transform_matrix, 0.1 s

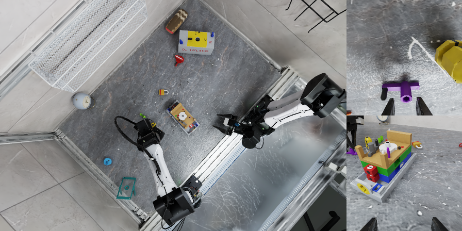R 145 -90 72, 87 37 -32, 39 -92 0, 60. L 324 194 40, 1 -1 -100, 16 -99 1, 25. Camera 289 91 928, 5 -5 -100, -73 -68 0
right matrix: 0.295 0.387 0.873 0.145 0.126 -0.922 0.366 -0.090 0.947 0.002 -0.321 0.072; gripper: 0.060
left matrix: 0.988 0.157 0.005 0.324 0.157 -0.988 -0.007 0.194 0.004 0.008 -1.000 0.040; gripper: 0.025

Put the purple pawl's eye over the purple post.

right matrix: 0.295 0.387 0.874 0.145 0.125 -0.922 0.366 -0.090 0.947 0.001 -0.320 0.072
left matrix: 0.988 0.157 0.003 0.325 0.157 -0.987 -0.015 0.193 0.001 0.016 -1.000 0.036; gripper: 0.024
